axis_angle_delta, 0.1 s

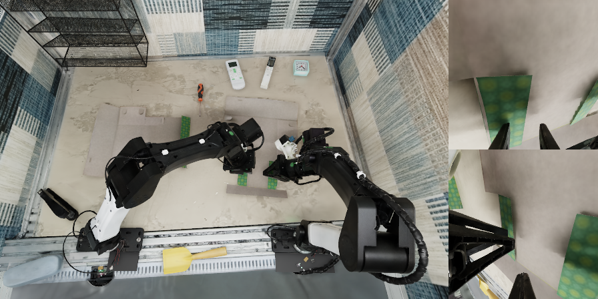R 210 -195 52, 6 68 -73, -8 -73 -68, 0. L 223 -128 24, -17 -35 -92, -2 -93 36, 27. Camera -11 -49 807, 37 0 -93, 1 -100 1

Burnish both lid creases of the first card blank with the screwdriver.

right position: 0.6 -0.3 0.6; rotation: -0.94 0.00 -0.34 1.5
left position: -0.1 0.6 2.7; rotation: -0.22 0.03 -0.98 1.3; gripper: 2.6
